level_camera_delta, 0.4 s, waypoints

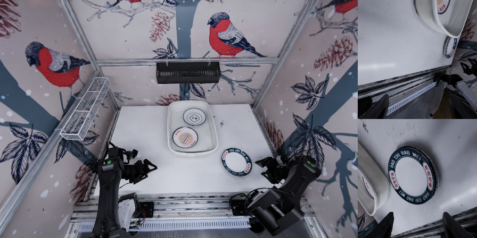R 423 756 294, -33 81 48, 49 58 -65, 65. L -147 723 264, 68 69 24, 65 -73 22, 79. Camera 889, 0 77 64, 100 1 0

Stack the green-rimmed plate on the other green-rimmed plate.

R501490486490500496515 L500500500500500500501
